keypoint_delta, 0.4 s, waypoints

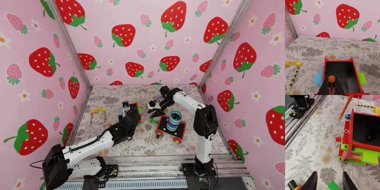R 67 698 442, -76 58 -30, -37 -1 93, 41. L -92 621 428, -17 27 95, 98 0 17, 9. Camera 863, 1 74 67, 100 -1 0

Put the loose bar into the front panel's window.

R500500500502500495498500504 L519514500485458505504458508
